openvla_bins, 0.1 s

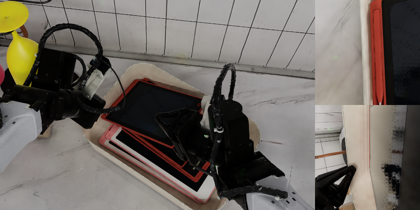R 15 44 726, -68 -26 69, 36 70 62, 44. L -142 0 798, 33 2 94, 81 51 -29, 3. Camera 766, 1 -51 -86

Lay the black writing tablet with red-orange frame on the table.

128 127 128 129 129 128 122 128 128 128 128 128 128 0
